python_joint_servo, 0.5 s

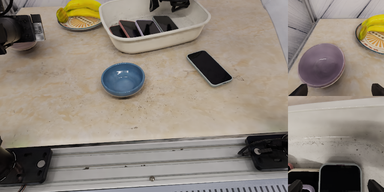R joints 20 143 123 -39 -8 9, 567 -87 61, 44 29 -85, 25 -95 -19, 86. L joints 3 85 25 33 -9 0, 383 352 110, 88 20 -44, 18 -98 -8, 87. Camera -155 14 410, 65 -2 -76, -5 -100 -2
right.servo_j([0.343, 2.499, 2.145, -0.683, -0.141, 0.162])
right.gripper.move(0.086)
left.servo_j([0.060, 1.476, 0.431, 0.573, -0.154, 0.006])
left.gripper.move(0.087)

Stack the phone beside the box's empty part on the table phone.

right.servo_j([0.343, 2.555, 2.131, -0.641, -0.141, 0.166])
right.gripper.move(0.087)
